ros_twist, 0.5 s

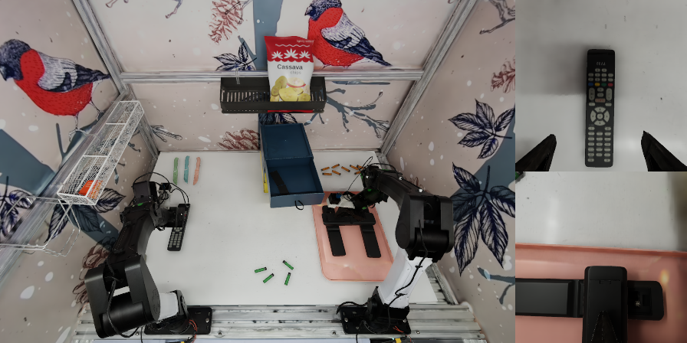R 336 -250 70, -3 54 -84, 100 3 -2, 0. L 308 373 108, 45 -1 -90, 0 -100 1, 80. Camera -116 53 880, 64 1 -77, 0 -100 -1

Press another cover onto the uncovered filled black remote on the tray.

right_twist: {linear: {x: -0.004, y: -0.004, z: -0.026}, angular: {x: -0.02, y: 0.02, z: 0.00}}
right_gripper: {position: 0.000}
left_twist: {linear: {x: 0.000, y: 0.000, z: 0.000}, angular: {x: 0.00, y: 0.00, z: 0.00}}
left_gripper: {position: 0.080}
